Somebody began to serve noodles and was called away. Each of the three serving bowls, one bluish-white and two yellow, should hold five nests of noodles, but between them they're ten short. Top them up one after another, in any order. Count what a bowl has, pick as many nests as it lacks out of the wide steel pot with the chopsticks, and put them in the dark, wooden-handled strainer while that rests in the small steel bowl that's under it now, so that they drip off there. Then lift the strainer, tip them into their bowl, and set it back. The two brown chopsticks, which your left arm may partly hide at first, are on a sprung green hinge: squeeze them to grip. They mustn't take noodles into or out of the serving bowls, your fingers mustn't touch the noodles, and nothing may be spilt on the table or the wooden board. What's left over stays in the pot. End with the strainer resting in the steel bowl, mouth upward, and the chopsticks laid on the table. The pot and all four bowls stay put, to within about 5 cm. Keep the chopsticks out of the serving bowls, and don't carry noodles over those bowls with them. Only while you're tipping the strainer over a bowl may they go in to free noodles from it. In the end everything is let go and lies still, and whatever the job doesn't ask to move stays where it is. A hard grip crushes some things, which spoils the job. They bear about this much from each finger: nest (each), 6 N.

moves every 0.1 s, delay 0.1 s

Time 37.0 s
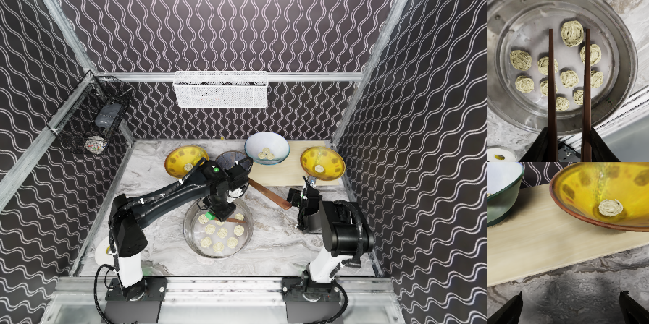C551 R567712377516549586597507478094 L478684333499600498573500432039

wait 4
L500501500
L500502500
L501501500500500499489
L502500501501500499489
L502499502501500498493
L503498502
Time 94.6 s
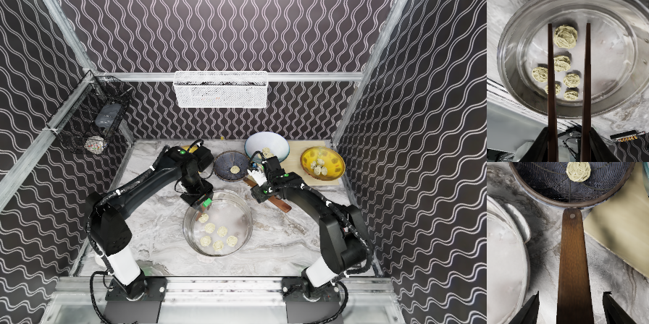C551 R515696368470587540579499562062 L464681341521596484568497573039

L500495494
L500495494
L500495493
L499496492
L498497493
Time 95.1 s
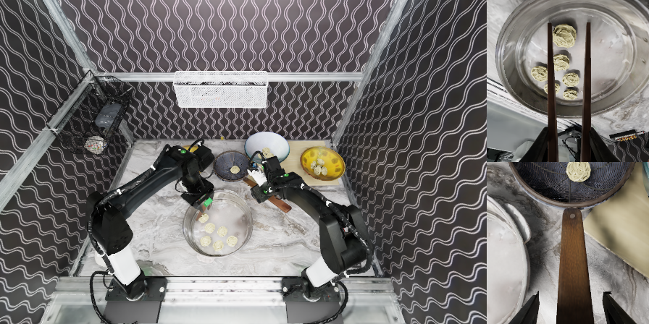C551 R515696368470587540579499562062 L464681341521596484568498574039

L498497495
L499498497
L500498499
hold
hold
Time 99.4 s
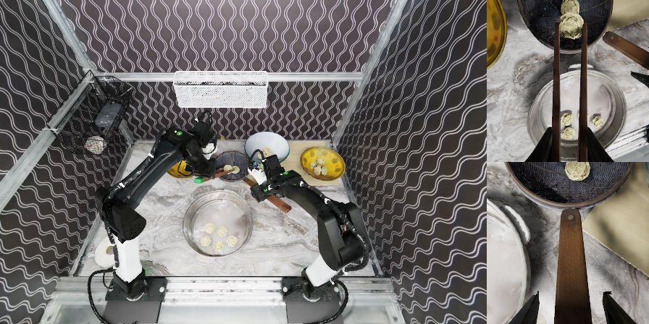C551 R515697368470587538580502560062 L467670369521596516594485469032

L508529535502504504500
L506524529502503504500
L504520522501502503500
L502511517503502502514
L500505514504502501506
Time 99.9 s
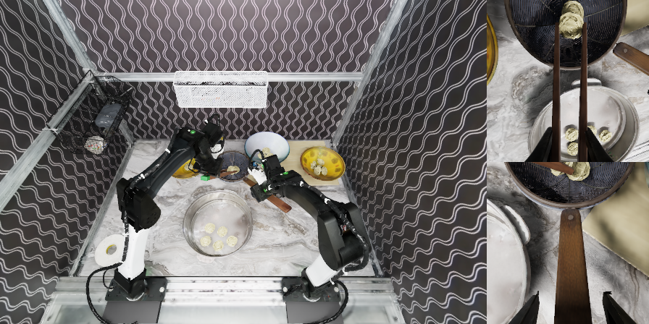C551 R515697368470587538580502560062 L470679376518598513593487466034

L500503513504502501500
L499503513504501501495
L499503512503501501500
L499503512503501501500
L500503511503501501500
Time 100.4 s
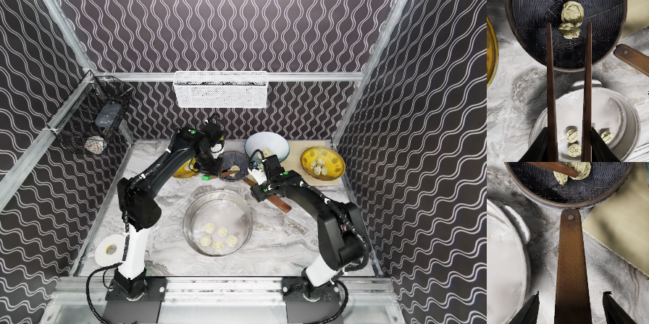C551 R515697368470587538580502560062 L470679377518597514593488466040

L500499504503501501500
L499493496503502500500
L497481484504503498500
L494471473504505498500
L494464473505504497500
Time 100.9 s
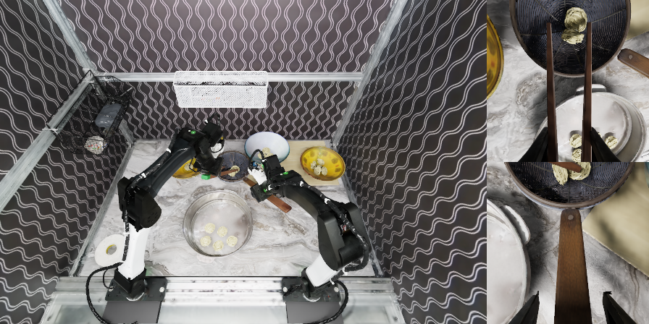C551 R515697368470587538580502560062 L469679378517597516593490464040

L491463468506508497500
L487473459504513499500
L487485461502513501500
R500500500500500500460 L487489462502516501500
R500500500500500500460 L487493461502519502500
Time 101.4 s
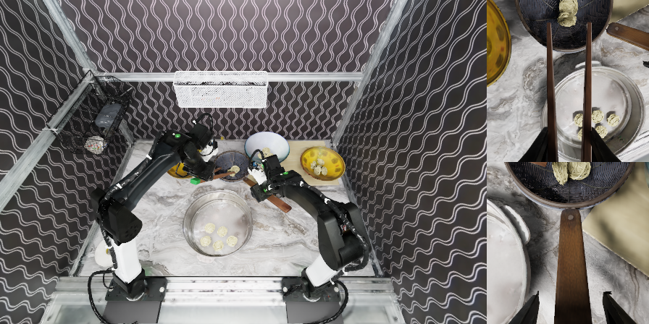C551 R515697368470587538580502560053 L464670367519596519589491454040

R500500500500500500460 L488496463501518502500
R500500500500500500473 L488494461501520502500
R500500500500500500474 L487494458501522502500
R500500500500500500473 L490496463500519501500
L489496459500521502500
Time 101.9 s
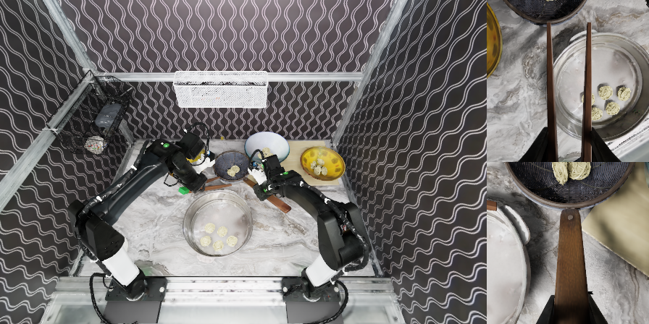C551 R515697368470587538580502560027 L457670355518597516577496436040

L488497456500523502500
L490499461499519502500
L489497460498520502500
L489497459498521503500
R499498501501500500490 L490500460497519503500
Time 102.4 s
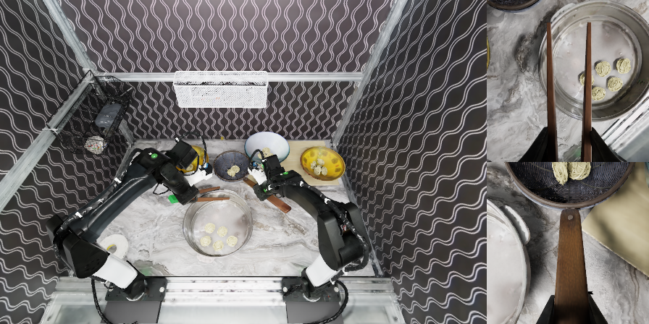C551 R515697368470587538580502560027 L453669344518597514560501420040

R499496502 L491500464497516503500
R498490504503500501490 L494500475497510501500
R497484506505500501490 L496501481497506501500
R496472507505500501490 L497502485497504500500
R496462508506500502490 L498501486497502500500
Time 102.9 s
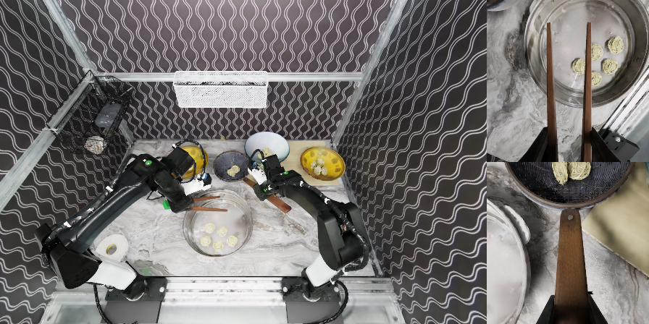C551 R515696368470588537580502560027 L451668338517598512548502412040

R495460509507500502490 L497501487497502500500
R494460508508499503490 L498500487497501500500
R495463505507499503490 L498500488
R495464504507499503490 L499499492
R494464505507499503490 L500500495
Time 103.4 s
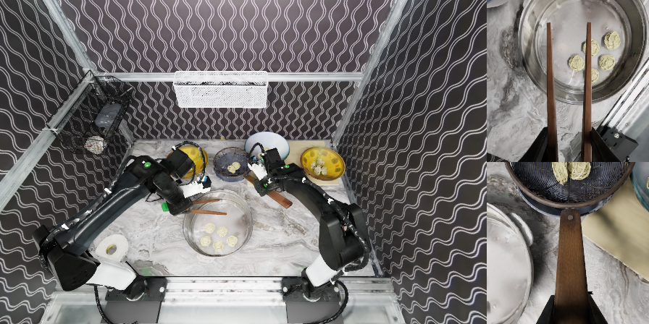C551 R515690369471588537580501560027 L450668335516598510546501411039

R494464505508499504490
R494466506508499504490
R495467505508499504490
R494467505508499504490
R494466505509499504490
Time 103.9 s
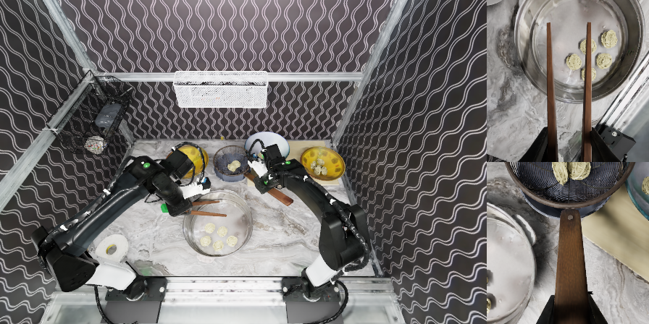C551 R516686369472589536580501560027 L450668334517598509546500411039

R494468506509499504490
R494470506509499504490
R494472506509499504490
R494473506509499504490
R494473506509499504490
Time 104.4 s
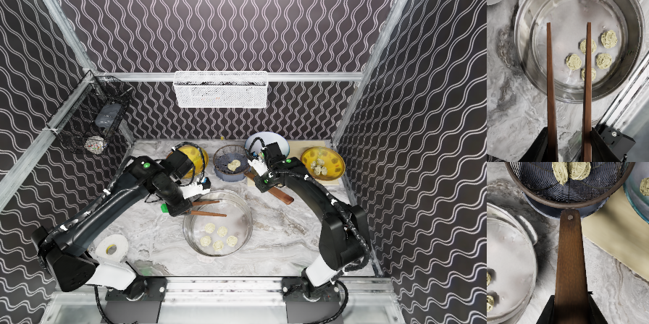C551 R516684369472589535580501560027 L450668334517598509546500411039

R494473507510499505490
R494475507509500504490
R495481506508500504490
R495489506505500503490
R497497505
